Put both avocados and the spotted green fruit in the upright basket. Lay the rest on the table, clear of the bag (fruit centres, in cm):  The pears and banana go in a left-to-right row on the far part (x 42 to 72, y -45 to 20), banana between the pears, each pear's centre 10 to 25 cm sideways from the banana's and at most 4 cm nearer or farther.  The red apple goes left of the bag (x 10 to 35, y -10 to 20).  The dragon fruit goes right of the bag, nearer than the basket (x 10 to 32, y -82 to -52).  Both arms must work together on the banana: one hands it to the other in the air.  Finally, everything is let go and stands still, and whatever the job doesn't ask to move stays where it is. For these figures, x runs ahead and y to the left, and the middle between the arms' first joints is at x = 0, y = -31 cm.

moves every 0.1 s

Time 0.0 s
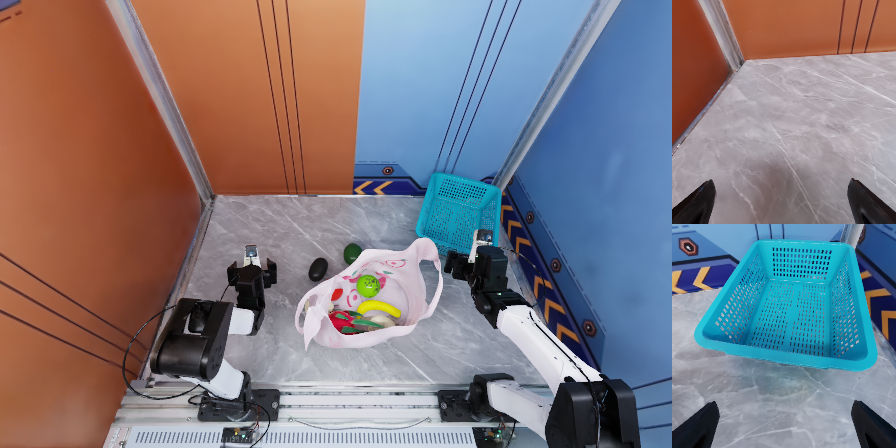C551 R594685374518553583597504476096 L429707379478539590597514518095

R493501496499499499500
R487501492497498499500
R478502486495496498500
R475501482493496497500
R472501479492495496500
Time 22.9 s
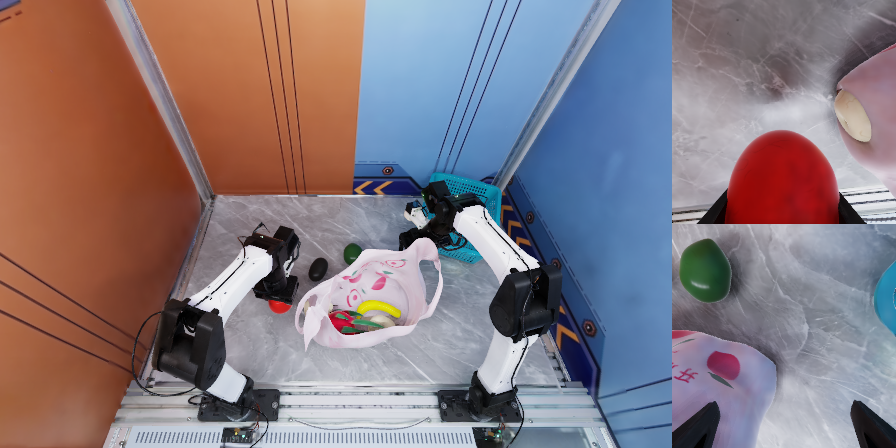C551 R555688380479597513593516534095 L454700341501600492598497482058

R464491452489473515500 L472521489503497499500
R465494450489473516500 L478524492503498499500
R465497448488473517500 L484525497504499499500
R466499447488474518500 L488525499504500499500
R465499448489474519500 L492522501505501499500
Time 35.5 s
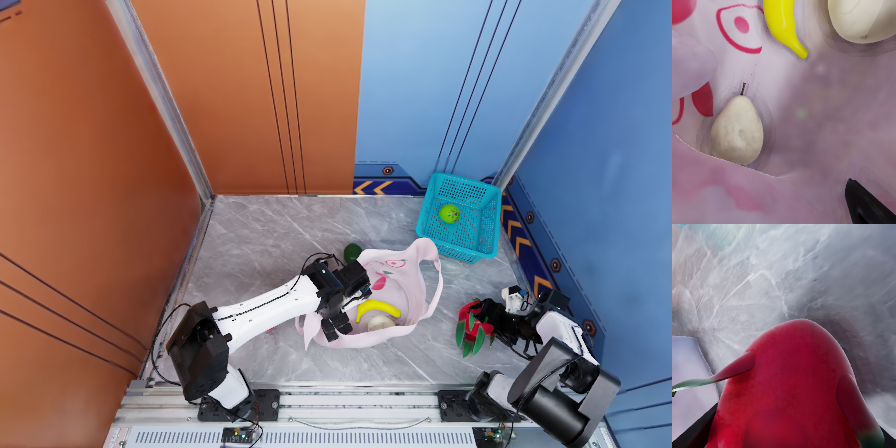C551 R602714337464582544572555457084 L490698332501599510545509411092

R491500505506498508500 L503500502
R490496505506498507500 L503500501
R489496505506497507500 L502500501
R489496505505497508500
R489496504505497508500
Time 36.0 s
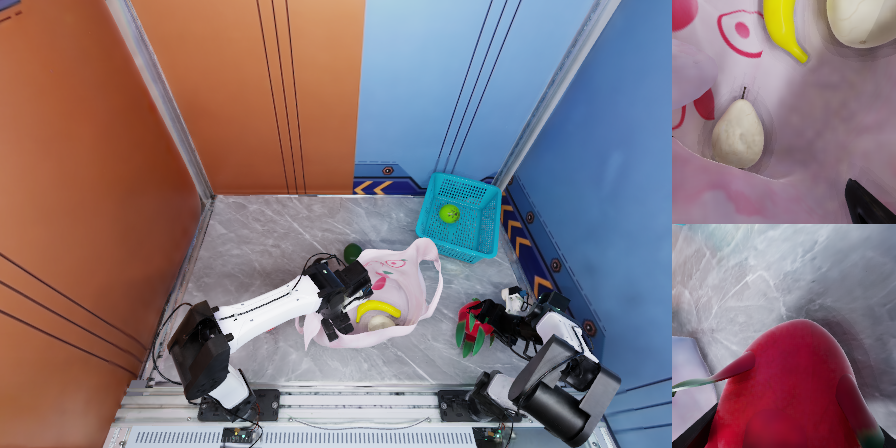C551 R601715338463581545572556458084 L491698332501599511544510411092

R490496504505498507500
R492495503504499505500
R494496503503499504500
R497497502502500502500
R498498501
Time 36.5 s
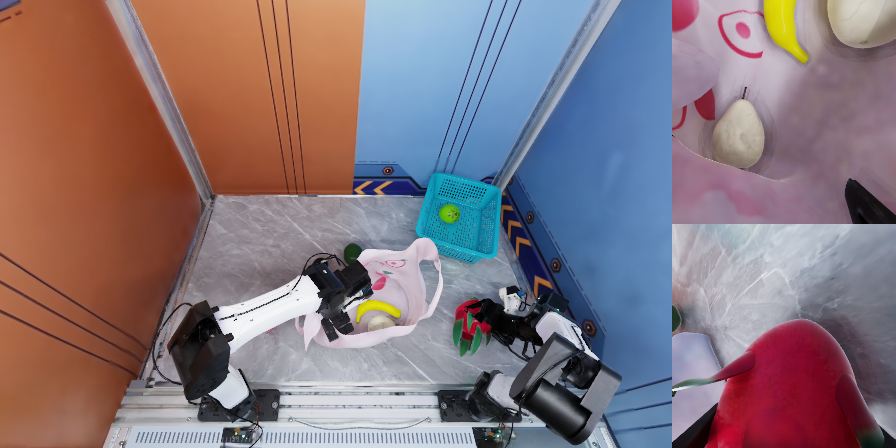C551 R599714339458577548569561462084 L491698332501599512544510411092

hold
hold
hold
hold
hold
hold
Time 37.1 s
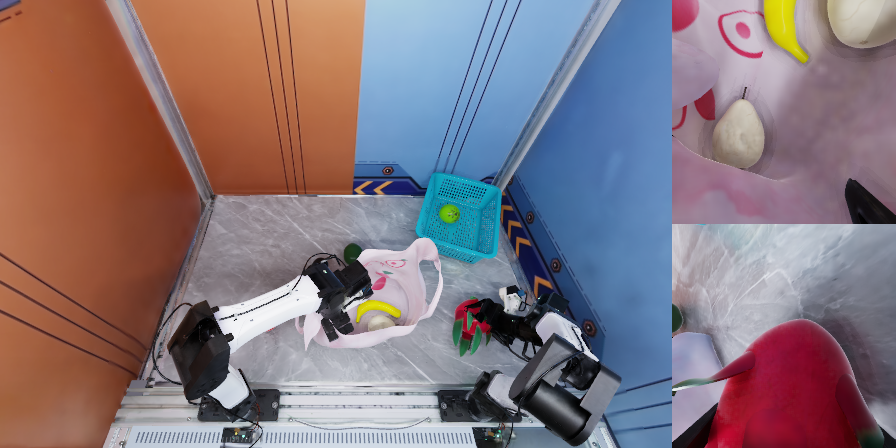C551 R599714339458577548569561462084 L491698332501599512544510411092

hold
R501501500499500500514 L496503504501499499500
R501501500500500500512 L492506509501499498500
R501501500500500500508 L487511514503499495500
L481515516503498494500
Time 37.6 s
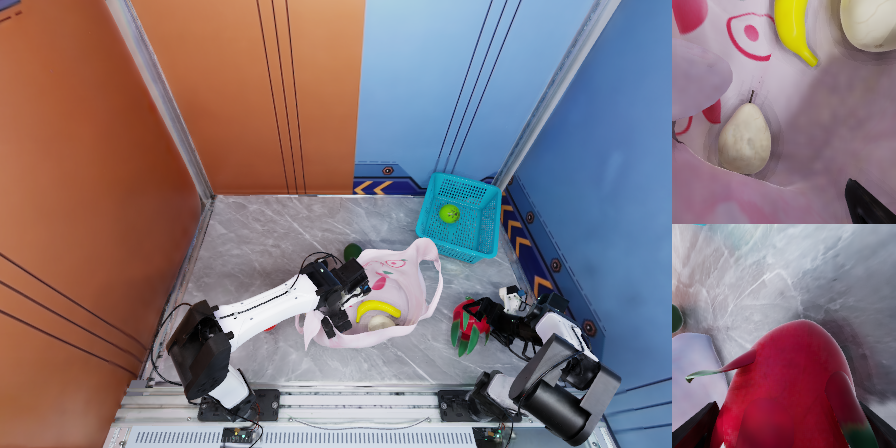C551 R599714339458577548569561462094 L489700335502599513545511412092

R503496497 L480517518505499491500
R505492494 L483516522507500488500
R507487491 L487518521506501488500
R507483492 L491518520505501489500
R505484495 L498512514504502491500
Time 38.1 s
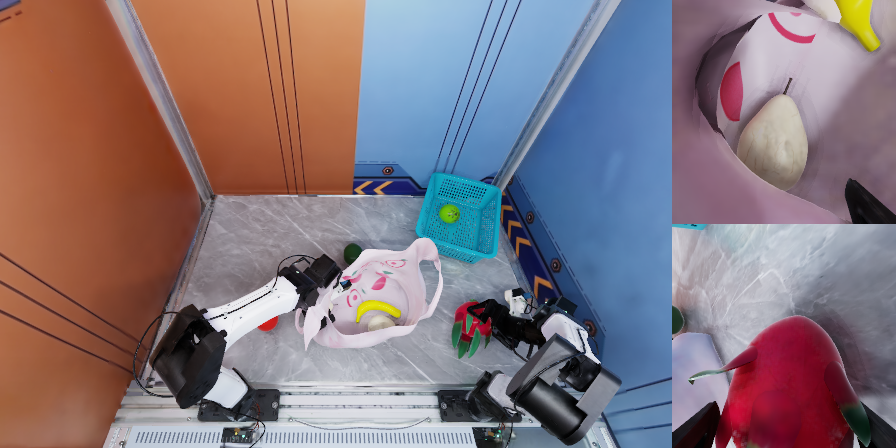C551 R601712336459577548568561460094 L480708343509598518549511414092

R503486495 L500512510503502493500
R502487495 L501512508503502494500
R503487496 L499514505501502496500
R502489498 L498515503500501497500
R500492499 L499515502
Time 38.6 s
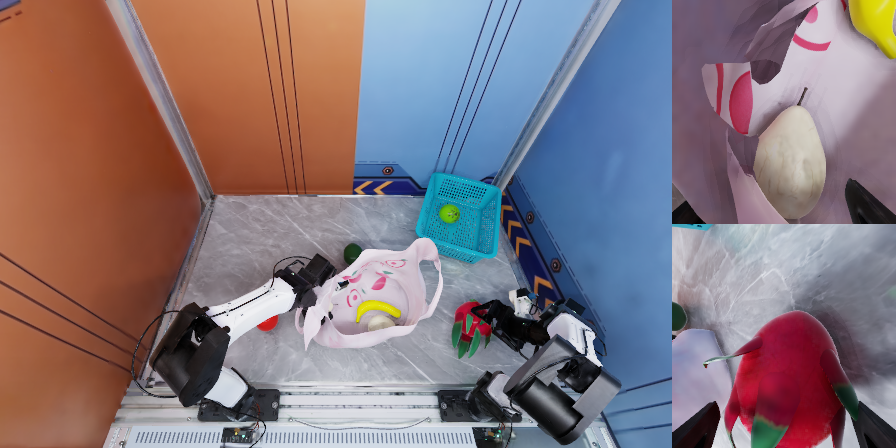C551 R602709335458577548568561460094 L480711346513597520548512413092

R500493500 L499516500
R501493501 L499514499
R501493501 L499514499
R501494501 L499514499
R501496501 L499513498
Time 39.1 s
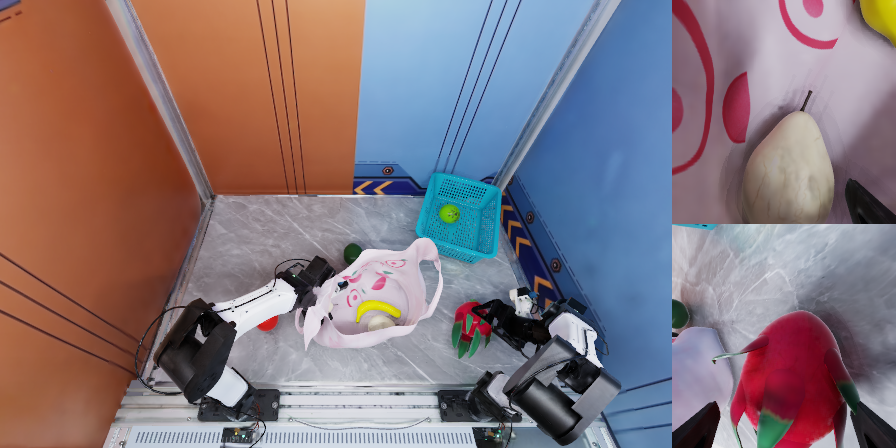C551 R602708335458577548569561462094 L480715347513597521548512413092

L499510497
L499507497
L498506497499500498495
L498507496499500498495
L498506496499500499490
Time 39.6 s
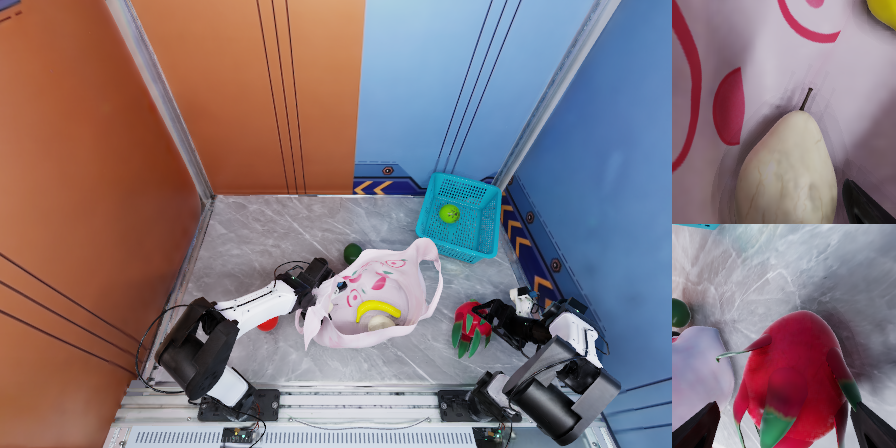C551 R602708335458577548569562462094 L479718346514597520548511413086

L500502498499500499490
L501499501500500499490
L501499501500500499490
L500499501500500500490
L500499500500500500490
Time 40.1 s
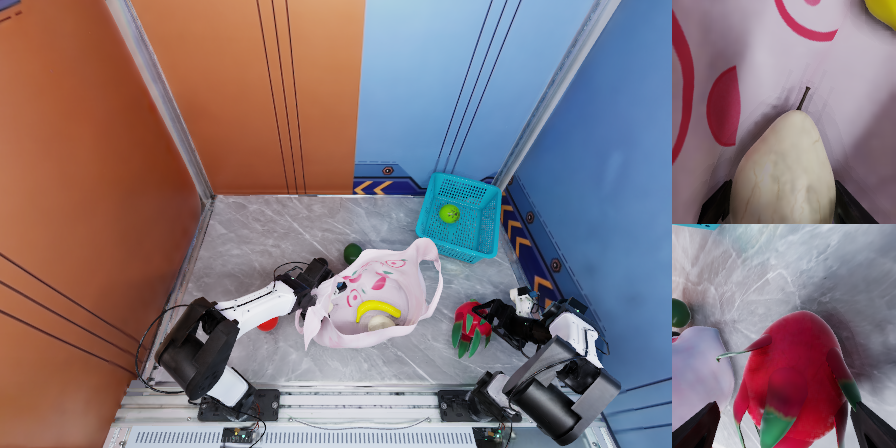C551 R602708335458577548569562462094 L479718346515597519548510413067

L500499500500500500490
L500499500500500500490
L500499500500500500490
L500499500500500500490
L500499500500500500490
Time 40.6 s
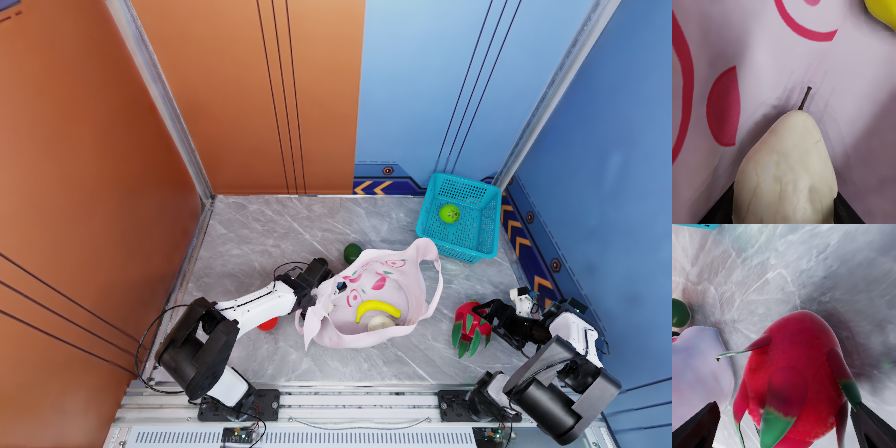C551 R602708335458577548569562462094 L479718346515597519548510413057

L500499500500500500495
R500492500 L498492502500500500495
R500485500 L496485504500500500495
R499474500 L491477508500499500505
R497468498 L488470513
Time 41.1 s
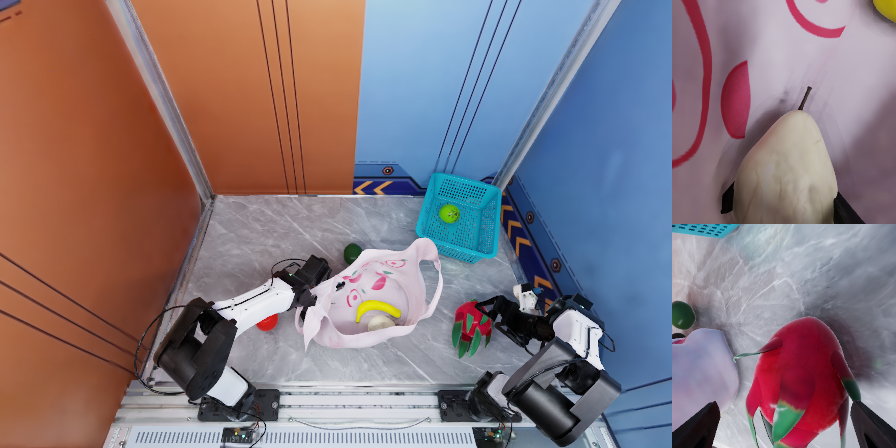C551 R604702336459577549570561463094 L477715348514597519549509413057

R491463498 L481470518501495499500
R485461497497500502500 L475473520499492500500
R476464499496500502495 L471480521498489501500
R468467501495499501495 L470484523497487501500
R462476503495500500493 L470491523496486501500
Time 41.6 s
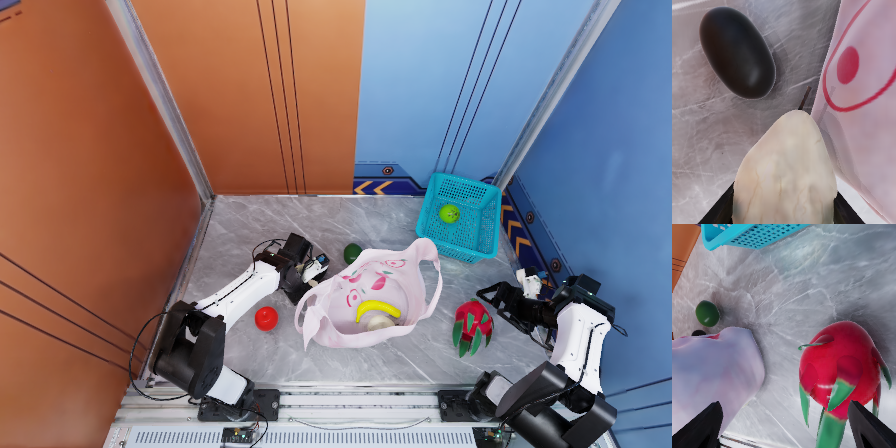C551 R597687339458576550573561468090 L467706358512597522562510422057

R462484505494502499500 L469496524495485501500
R464494508494504497500 L469499523495483501500
R467499513495506495500 L469499525496482501500
R471504518496507493500 L469499526497480501500
R473508520497508493500 L468499527498478501500
